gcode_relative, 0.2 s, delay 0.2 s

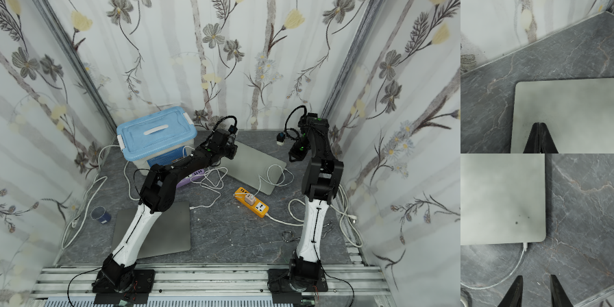R 490 -368 91, 14 16 -98, 84 -55 3, 27. L 572 -86 78, 68 -45 -58, -56 -83 -1, 0. Camera -127 -68 887, 63 0 -78, 0 -100 0

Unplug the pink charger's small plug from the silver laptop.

T1 G91 G1 X0.5 Y-0.1 Z0.1 A0.2 B0.3 C-0.1 S26.3
T2 G91 G1 X0.1 Y0.3 Z0.5 A0.0 B0.1 C-0.1 S0.0
